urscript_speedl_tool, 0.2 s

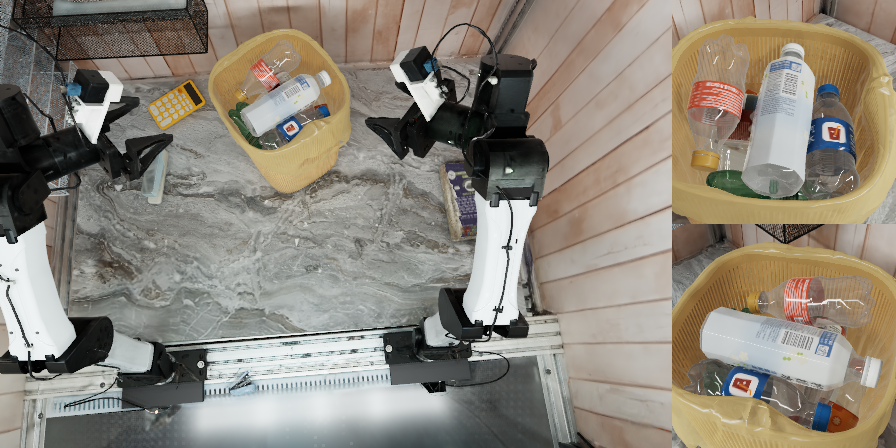R 79 605 354, -74 42 52, 58 3 81, 79. L -285 605 325, 68 42 60, 67 -3 -74, 80. Camera 1075, 0 97 26, 100 0 0

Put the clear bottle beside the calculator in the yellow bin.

speedl(in_tool([0.000, 0.000, 0.000, 0.00, 0.00, 0.00]), a=5) # right
rq_move(40) # right
speedl(in_tool([0.004, -0.004, -0.036, 0.04, 0.05, -0.05]), a=5) # left
rq_move(38) # left
